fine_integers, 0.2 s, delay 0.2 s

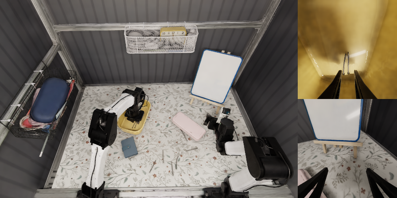R 388 -343 90, 92 -19 -35, -25 -96 -13, 90. L 403 135 36, -3 1 -100, -31 -95 0, 27. Camera -102 39 890, 62 1 -78, -1 -100 -2
38792,-34314,9014,25164,-4328,17681,8980,40297,13542,3649,-31006,4933,419,2733

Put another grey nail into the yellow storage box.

38797,-34316,9029,25160,-4329,17685,8980,39312,12889,8283,-31147,4665,-264,2856
